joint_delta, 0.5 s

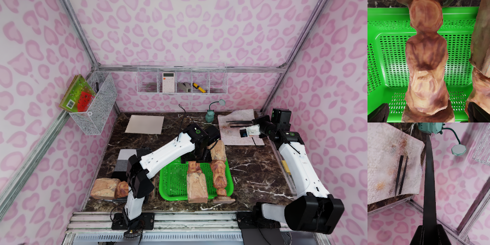R joints -6 74 71 -32 -10 -112, 395 -315 277, 81 9 -57, 52 31 79, 15. L joints -56 112 116 -90 -4 -58, 222 -2 196, 9 -1 -100, 3 -100 2, 91. Camera -119 52 889, 65 0 -76, -1 -100 -1

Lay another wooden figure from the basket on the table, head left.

R500500500500500500485 L501489418564496500501
